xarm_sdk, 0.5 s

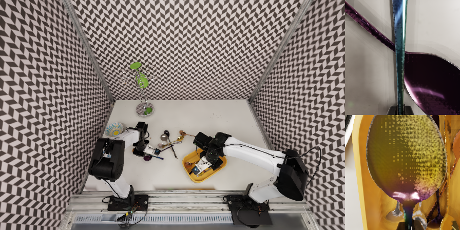R 163 -113 100, 0 -1 -100, 82 58 -1, 7. L 272 260 13, 3 -1 -100, -96 27 -3, 5. Camera -120 73 871, 63 0 -78, 0 -100 -1
right.set_servo_cartesian([163.5, -113.5, 100.1, -179.6, 0.4, 125.4])
right.set_gripper_position(64)
left.set_servo_cartesian([271.7, 259.8, 13.2, -178.0, 0.0, -105.9])
left.set_gripper_position(46)

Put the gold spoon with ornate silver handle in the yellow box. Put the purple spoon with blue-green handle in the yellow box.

right.set_servo_cartesian([160.2, -117.9, 100.4, -180.0, 0.3, 126.3])
right.set_gripper_position(0)
left.set_servo_cartesian([272.5, 258.8, 8.2, -178.9, -0.2, -105.9])
left.set_gripper_position(0)
